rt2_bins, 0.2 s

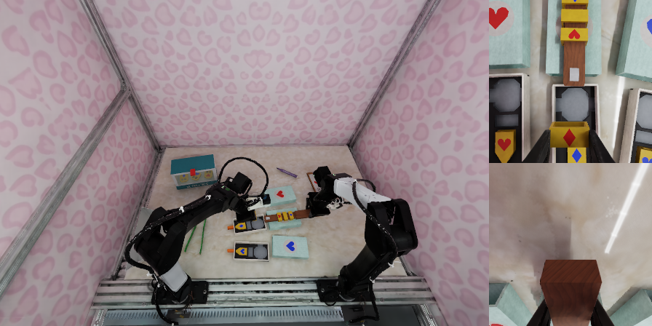R 293 -227 50, -2 21 -98, -99 -12 0, 34. L 266 30 93, 7 -49 -87, -99 -14 0, 35. Camera -112 66 893, 64 0 -77, -1 -100 0

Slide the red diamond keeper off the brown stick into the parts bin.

0 128 128 128 128 128 128 255 126 149 131 130 129 146 255
